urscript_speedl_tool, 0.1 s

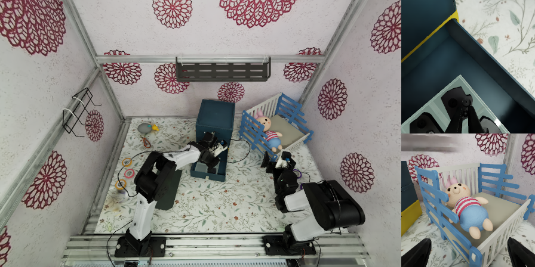R 368 739 478, 14 4 99, 99 1 -14, 94. L 76 840 504, 42 86 28, 57 -1 -82, 6. Camera 882, 0 77 64, 100 0 0

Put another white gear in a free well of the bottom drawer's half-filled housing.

speedl(in_tool([0.000, 0.000, 0.000, 0.00, 0.00, 0.00]), a=5) # right
rq_move(0) # right
speedl(in_tool([-0.005, 0.000, 0.007, 0.00, 0.00, 0.00]), a=5) # left
rq_move(255) # left
